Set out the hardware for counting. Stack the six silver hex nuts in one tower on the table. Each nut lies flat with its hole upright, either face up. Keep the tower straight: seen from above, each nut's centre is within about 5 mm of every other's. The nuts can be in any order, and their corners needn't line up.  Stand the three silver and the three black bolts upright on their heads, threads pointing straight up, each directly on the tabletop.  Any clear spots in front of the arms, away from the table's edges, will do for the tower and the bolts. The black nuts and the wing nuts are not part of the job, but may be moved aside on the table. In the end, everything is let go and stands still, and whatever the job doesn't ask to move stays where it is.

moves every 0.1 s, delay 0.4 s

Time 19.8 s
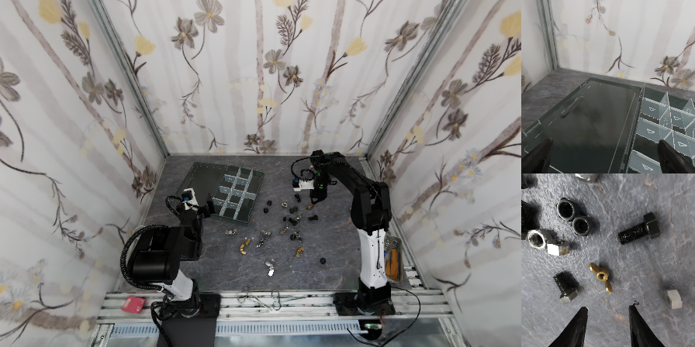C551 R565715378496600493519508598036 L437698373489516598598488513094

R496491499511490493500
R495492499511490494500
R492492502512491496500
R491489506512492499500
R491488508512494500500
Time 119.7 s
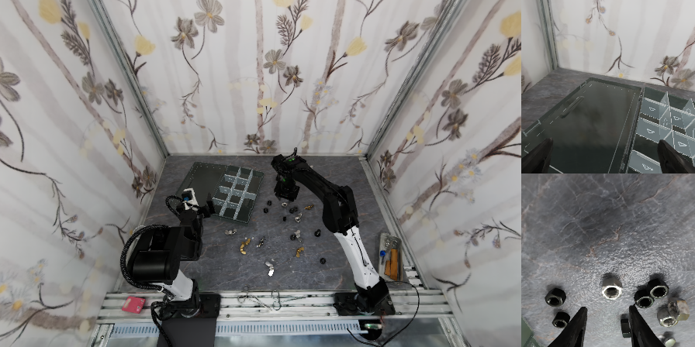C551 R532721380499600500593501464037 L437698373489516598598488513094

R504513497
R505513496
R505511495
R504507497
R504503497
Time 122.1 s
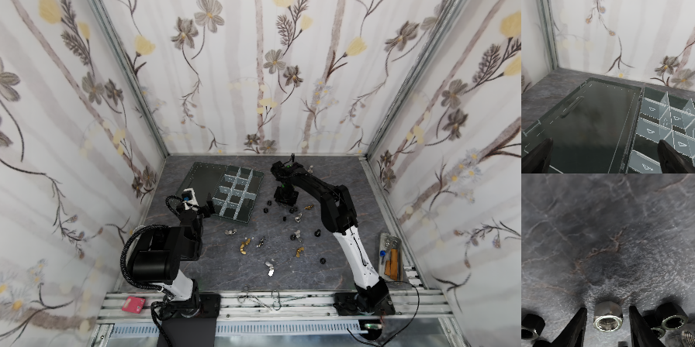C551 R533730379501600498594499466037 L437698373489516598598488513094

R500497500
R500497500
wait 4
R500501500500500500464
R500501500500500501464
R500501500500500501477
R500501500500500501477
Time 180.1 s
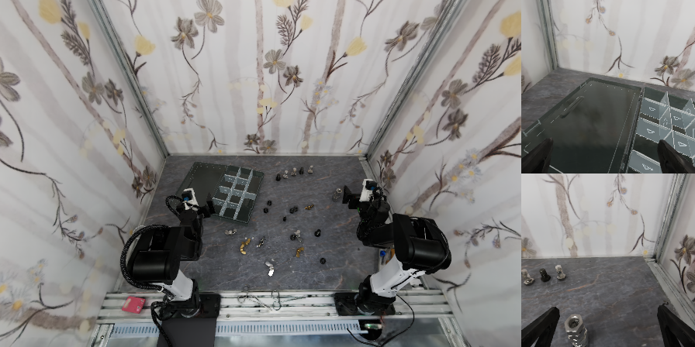C551 R608695384502514599600500498090 L437698373489516598598488513094

hold
hold
hold
hold
hold
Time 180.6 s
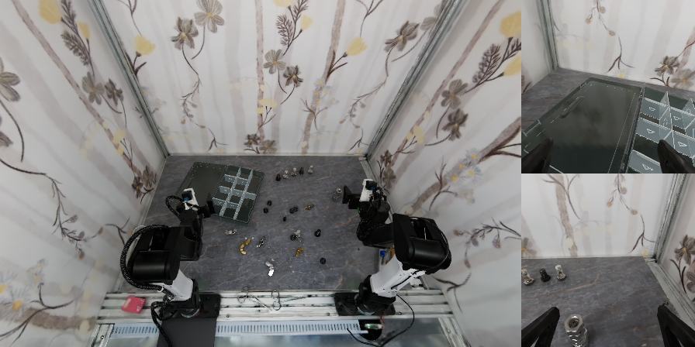C551 R608695384502514599600500498090 L437698373489516598598488513094

done
